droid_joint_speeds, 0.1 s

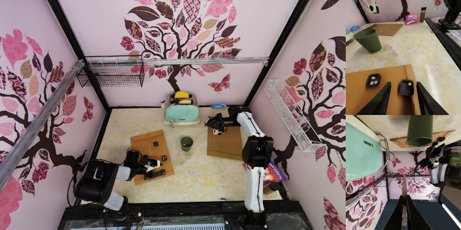R joints 2 138 126 -81 -79 87, 457 -122 210, -4 98 -19, -100 -4 0, 9. L joints -5 90 17 19 61 54, 222 140 47, 20 -89 -41, -98 -19 -7, 51. Camera -85 39 907, 65 5 -76, 8 -100 0

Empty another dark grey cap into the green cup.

[0.00, 0.00, 0.00, 0.00, 0.00, 0.00, 1.00, 0.00, -0.02, 0.00, -0.04, 0.00, -0.01, 0.44]
